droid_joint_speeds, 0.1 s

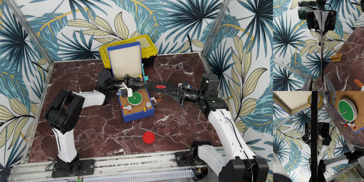R joints -3 54 40 -17 -67 93, 249 -164 266, 39 90 -20, -56 6 -83, 3. L joints -31 113 62 61 68 48, 314 -64 235, -16 -98 7, -57 4 -82, 22. Camera -139 -7 882, 55 -3 -84, -8 -100 -1

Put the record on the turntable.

[0.00, 0.00, 0.02, -0.02, 0.00, -0.02, 1.00, -0.06, 0.02, 0.05, -0.04, -0.06, 0.02, 0.77]
